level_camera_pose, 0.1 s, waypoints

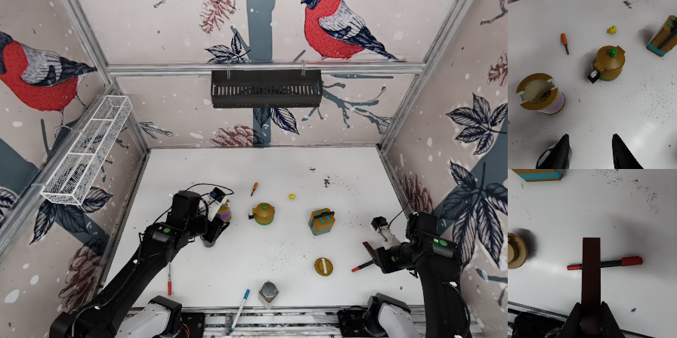R 379 770 275, -10 96 26, 97 4 25, 16. L -109 724 386, 50 69 51, 77 -10 -63, 40. Camera 883, -1 77 64, 100 1 0
R595693319490596526597504525016 L473681346550569551577490437040

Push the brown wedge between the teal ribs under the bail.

R585689329492590542599502516000 L493680351567553552565492425040
